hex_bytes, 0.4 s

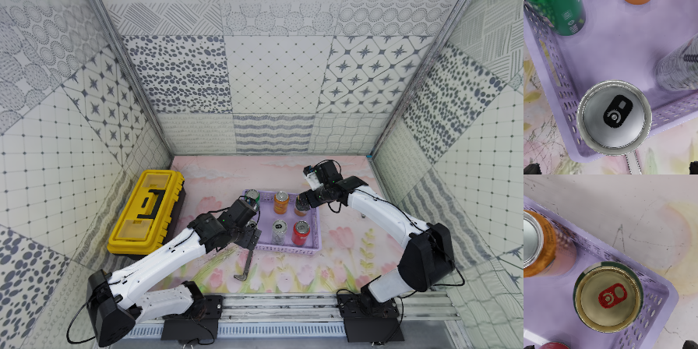R 197 726 467, -22 88 43, 90 0 45, 86. L -60 711 318, 23 88 43, 89 0 -47, 87. Camera 888, 0 78 63, 100 0 0

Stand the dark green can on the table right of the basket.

8697FF8E47F687C80B00D87282E87F7DE86F80D000
